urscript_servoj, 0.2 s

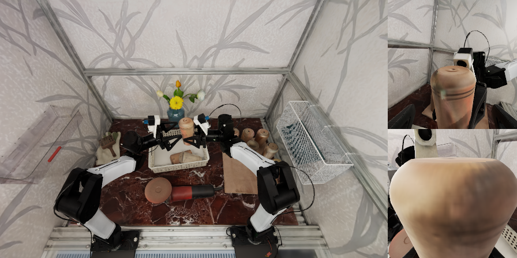R joints 18 97 67 17 -64 -2, 371 -26 286, 14 99 -9, 98 -15 -16, 59. L joints -21 97 55 62 50 -26, 366 21 332, 27 -94 21, -96 -24 17, 94. Camera -91 -45 878, 64 -1 -76, -4 -100 -1
servoj([0.3172, 1.6965, 1.1635, 0.3047, -1.1084, -0.0388]) # right
rq_move(95) # right
servoj([-0.3680, 1.7010, 0.9527, 1.0885, 0.8781, -0.4485]) # left
rq_move(1) # left

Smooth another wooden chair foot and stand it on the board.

servoj([0.3444, 1.7124, 1.2222, 0.1195, -1.1734, -0.2089]) # right
rq_move(203) # right
servoj([-0.2938, 1.5659, 0.8138, 0.9265, 0.8780, -0.3334]) # left
